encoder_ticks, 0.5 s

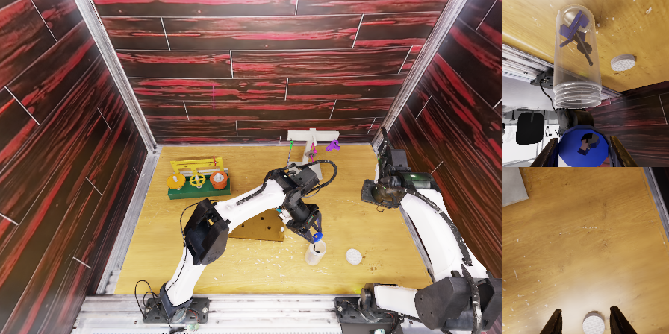R joints -1 74 72 -64 7 16, 292 -332 214, 41 -13 -90, -32 -95 -1, 40. L joints -54 122 109 -62 42 -109, 183 -137 164, -41 -55 -73, 76 -65 5, 39. Camera -124 62 885, 63 0 -77, 0 -100 -1
2033,2892,2868,1323,2125,2225,40,1430,3431,3291,1342,2521,810,39

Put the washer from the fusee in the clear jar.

2033,2892,2868,1323,2125,2225,40,1413,3468,3330,1331,2546,779,0
